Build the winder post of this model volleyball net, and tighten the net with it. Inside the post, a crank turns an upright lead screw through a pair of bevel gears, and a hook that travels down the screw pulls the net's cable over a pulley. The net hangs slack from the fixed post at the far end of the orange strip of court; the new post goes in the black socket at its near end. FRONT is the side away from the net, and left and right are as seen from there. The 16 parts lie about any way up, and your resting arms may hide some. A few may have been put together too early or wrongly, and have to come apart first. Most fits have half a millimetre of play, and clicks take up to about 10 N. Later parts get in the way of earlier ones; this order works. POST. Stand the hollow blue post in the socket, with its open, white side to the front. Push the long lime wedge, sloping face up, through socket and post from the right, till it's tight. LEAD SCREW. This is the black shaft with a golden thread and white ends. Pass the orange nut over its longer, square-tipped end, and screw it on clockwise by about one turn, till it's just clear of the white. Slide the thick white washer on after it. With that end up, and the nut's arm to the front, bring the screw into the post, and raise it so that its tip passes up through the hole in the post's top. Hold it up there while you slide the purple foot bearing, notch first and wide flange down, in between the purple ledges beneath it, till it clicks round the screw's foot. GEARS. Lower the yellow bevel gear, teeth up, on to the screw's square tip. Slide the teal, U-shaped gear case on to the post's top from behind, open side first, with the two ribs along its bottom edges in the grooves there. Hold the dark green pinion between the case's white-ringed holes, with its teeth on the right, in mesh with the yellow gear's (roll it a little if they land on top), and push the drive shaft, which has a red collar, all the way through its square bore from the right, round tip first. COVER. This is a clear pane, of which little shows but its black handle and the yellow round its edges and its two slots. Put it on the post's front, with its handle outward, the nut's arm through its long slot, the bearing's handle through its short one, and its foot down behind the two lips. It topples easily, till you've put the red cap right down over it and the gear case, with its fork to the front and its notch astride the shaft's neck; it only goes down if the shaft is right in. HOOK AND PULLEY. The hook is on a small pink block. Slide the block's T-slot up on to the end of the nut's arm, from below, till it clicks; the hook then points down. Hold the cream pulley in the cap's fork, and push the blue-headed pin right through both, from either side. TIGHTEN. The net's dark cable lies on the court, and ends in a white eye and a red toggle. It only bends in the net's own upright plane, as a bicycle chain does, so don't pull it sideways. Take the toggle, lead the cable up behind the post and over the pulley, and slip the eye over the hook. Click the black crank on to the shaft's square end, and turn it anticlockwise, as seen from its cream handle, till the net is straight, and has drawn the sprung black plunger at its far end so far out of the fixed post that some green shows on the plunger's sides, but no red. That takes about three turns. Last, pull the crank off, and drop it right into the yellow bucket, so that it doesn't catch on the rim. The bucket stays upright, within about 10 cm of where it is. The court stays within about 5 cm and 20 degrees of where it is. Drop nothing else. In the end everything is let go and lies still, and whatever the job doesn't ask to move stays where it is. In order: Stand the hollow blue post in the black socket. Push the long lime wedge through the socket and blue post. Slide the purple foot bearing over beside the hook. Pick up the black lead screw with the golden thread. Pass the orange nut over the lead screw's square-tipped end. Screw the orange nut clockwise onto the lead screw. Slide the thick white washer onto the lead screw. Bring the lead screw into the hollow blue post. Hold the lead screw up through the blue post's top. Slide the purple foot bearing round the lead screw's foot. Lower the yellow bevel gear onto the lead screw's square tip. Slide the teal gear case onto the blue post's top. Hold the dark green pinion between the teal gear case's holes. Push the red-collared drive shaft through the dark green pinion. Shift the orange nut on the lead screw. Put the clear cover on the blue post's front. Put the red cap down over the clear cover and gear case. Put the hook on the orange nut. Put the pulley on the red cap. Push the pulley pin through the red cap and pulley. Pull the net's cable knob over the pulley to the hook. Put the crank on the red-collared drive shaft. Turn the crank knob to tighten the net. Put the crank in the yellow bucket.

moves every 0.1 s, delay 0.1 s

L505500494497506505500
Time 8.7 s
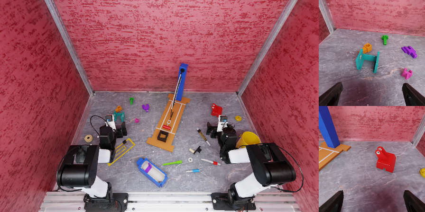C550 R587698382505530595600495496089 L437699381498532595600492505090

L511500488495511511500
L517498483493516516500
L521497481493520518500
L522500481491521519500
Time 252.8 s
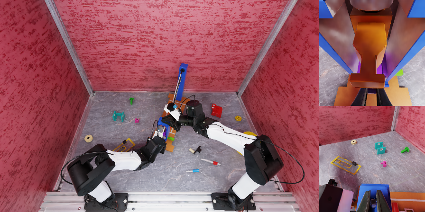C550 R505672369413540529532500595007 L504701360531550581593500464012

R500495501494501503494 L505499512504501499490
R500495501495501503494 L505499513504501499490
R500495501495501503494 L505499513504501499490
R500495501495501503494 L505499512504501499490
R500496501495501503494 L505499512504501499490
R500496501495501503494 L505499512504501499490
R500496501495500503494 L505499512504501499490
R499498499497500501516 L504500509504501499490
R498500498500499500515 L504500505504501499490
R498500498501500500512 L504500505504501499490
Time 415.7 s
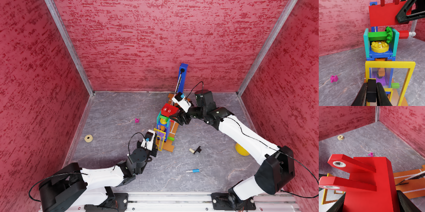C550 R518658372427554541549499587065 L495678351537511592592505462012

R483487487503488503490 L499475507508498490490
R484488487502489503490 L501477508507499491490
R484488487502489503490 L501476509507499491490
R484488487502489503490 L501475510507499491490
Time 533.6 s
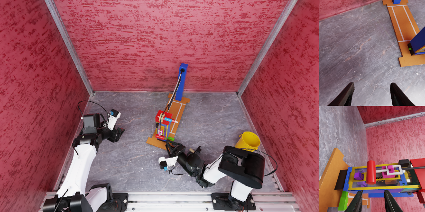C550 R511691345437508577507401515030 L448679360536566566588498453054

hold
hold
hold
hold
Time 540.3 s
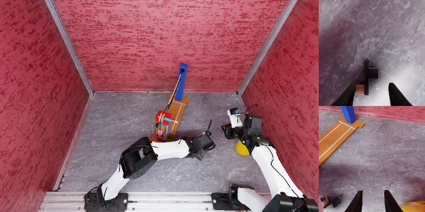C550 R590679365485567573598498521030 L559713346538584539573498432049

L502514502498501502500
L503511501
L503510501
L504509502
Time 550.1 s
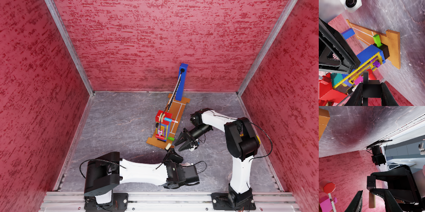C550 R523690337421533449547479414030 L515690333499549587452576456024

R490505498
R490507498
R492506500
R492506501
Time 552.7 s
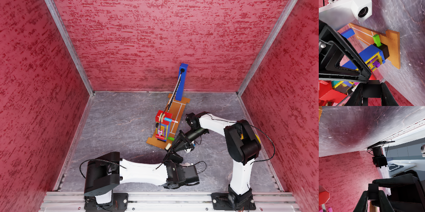C550 R518692335420534450546482413014 L515691333499549587452576456024

L500500500500500500511
hold
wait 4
L500497494
L500494489
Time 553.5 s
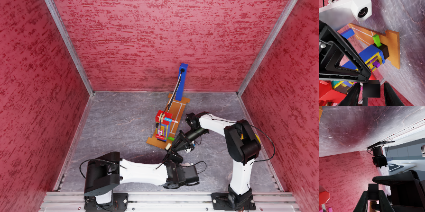C550 R518692335420534450546482413014 L515691333499550587452576456035

L500493489
L502490490
L502489491
L502489491
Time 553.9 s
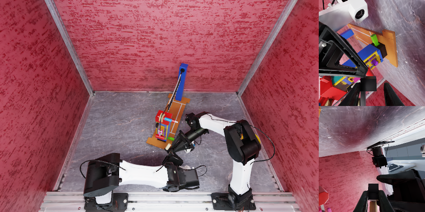C550 R518692335420534450547482414014 L514690330499550586450575456035

L502489492
L501489493
L502489493
L502489494
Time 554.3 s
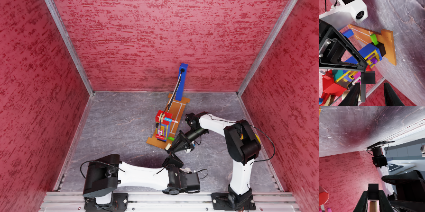C550 R518692335420534450547482414014 L514689327499551586450574456035

L503490497
L502491499
L502492500
L503492501
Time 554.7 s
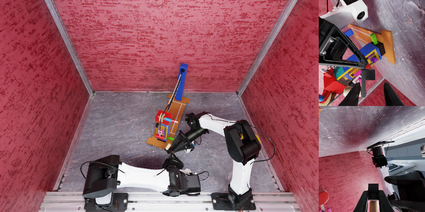C550 R518692335420534450547482414014 L514688326499551586451575455035

L504492501
L504492501
L504493501
L502495501
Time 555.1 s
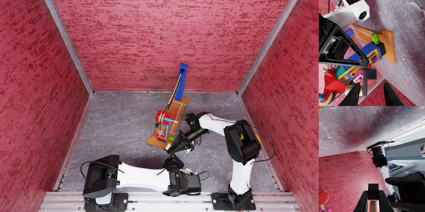C550 R518692335420534450547482414014 L515687326499550586452576455035

L501497501
hold
hold
hold
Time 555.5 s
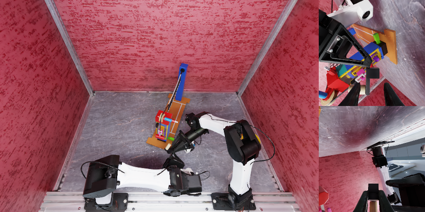C550 R518692335420534450547482414014 L515686326499549587452576456035

hold
R503496505507498502490
R506491510514495505490
R507488513521493507490
R510489514524492507490
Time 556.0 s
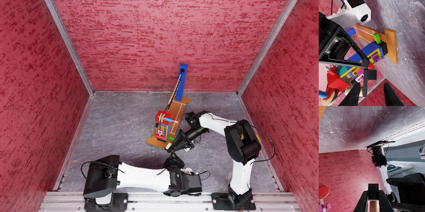C550 R518688338420534451550494414014 L515686326499549587452576456035

R511493511524491506490
R512493510525491505490
R511492510526490506490
R512492510526490506490
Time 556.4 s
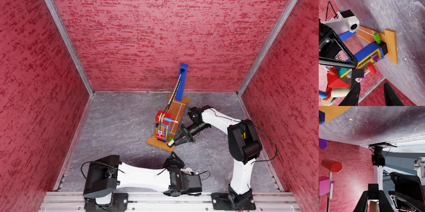C550 R520685342420537454555515418014 L515686326499549587452576456035

R512491510527490506490
R513491510527490506490
R513491509528490506490
R513490508528490507490
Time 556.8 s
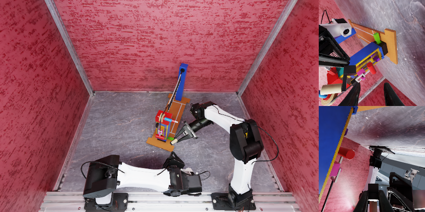C550 R523682345420541456558538428014 L515686326499549587452576456035

R513490508529490507490
R514490508529490507490
R514490508529490507490
R514490508530490507490
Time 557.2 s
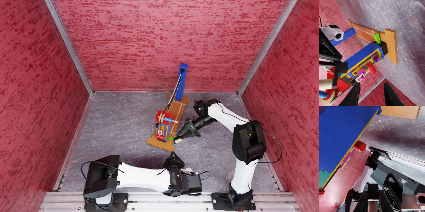C550 R526679348419544461559559445014 L515686326499549587452576456035

R513490508530490507490
R513490508530490507490
R513490509530490508490
R513490509530490508490
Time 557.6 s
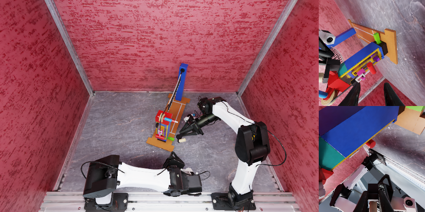C550 R529675350418546466556576466014 L515686326499549587452576456035

R513490509530490507490
R513489508530490507490
R513488508530490508490
R513488508530490508490
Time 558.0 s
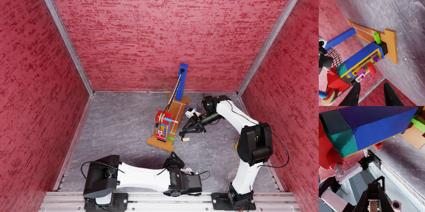C550 R532673353416546470550586491014 L515686326499549587452576456035

R512489509530490508490
R511488508530490508490
R511486508530490509490
R511485508530491509490
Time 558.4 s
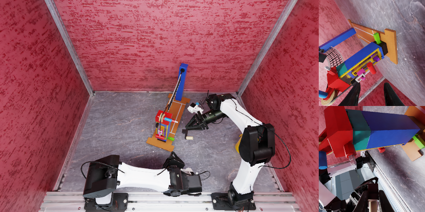C550 R536670355415546475543589517014 L515686326499549587452576456035

R511484508530491510490
R510484508530490511490
R501484509527491510490
R494486510523492509490
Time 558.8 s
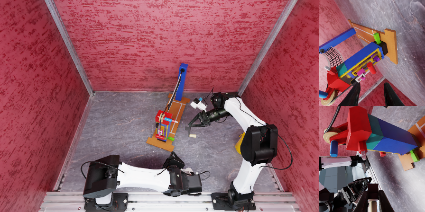C550 R539667358413544480533584543014 L515686326499549587452576456035

R489491509518493507490
R491495509513495505490
R489498509509497504490
R489500509506498503490
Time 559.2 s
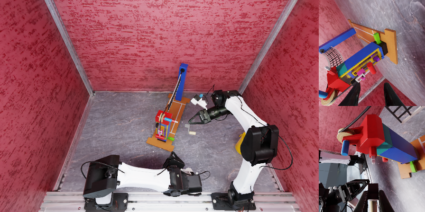C550 R538663360411542481526579556014 L515686326499549587452576456035

R489502510505499502490
R488502510503499501490
R488502511
R489502510
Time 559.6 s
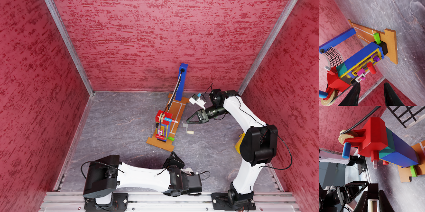C550 R535663360411542481524577560014 L515686326499549587452576456035

R492504510
R495506509
R496506509
R497506508
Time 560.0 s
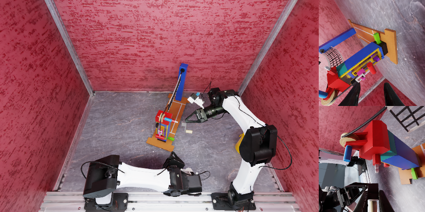C550 R534662361411542482524576560014 L515686326499549587452576456035

R497506508
R497505506
R498502504
R498500502
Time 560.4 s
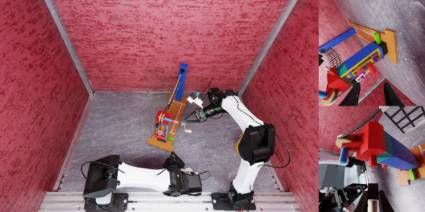C550 R533664362411542482524576560014 L515686326499549587452576456035

hold
hold
hold
hold
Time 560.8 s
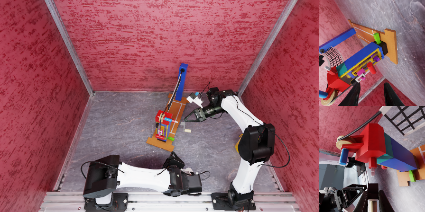C550 R533664363411542482523576561014 L515686326499549587452576456035

R499501499499503502490
R497501499498506504490
R496501498498509505490
R495495497500510505490
R496487499504507505490
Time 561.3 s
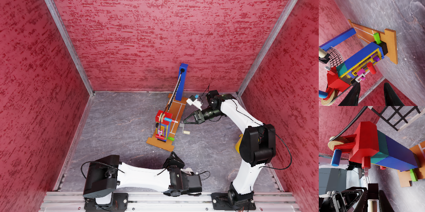C550 R532668362409539485525580554014 L515686326499549587452576456035

R497485502505504504490
R499490503504502503490
R500494500502502501490
R501496498
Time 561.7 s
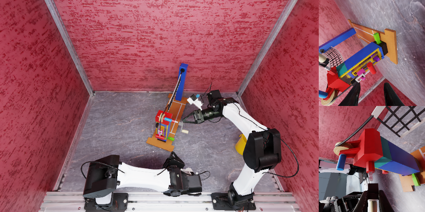C550 R531665363407536490525580555013 L515686326499549587452576456035

R502496497
R501496496
R501495497
R501497498
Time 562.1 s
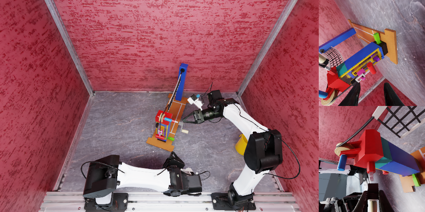C550 R531664363407536491525580555014 L515686326499549587452576456035

hold
R501502500
R500503501
R501502501
R500502501
R500502501
R500502501
R500502501
R500502501
R500502501
R499502501
R499502502
R499502501
R499502501
R499502501
R499502501
R499502501
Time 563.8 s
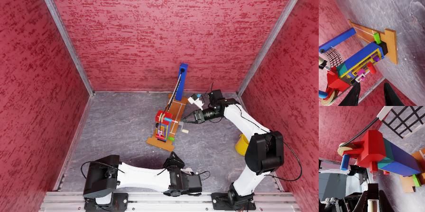C550 R531663362407535491525579556014 L515686326499549587452576456035

R499502501
R500502501
R500502501
hold
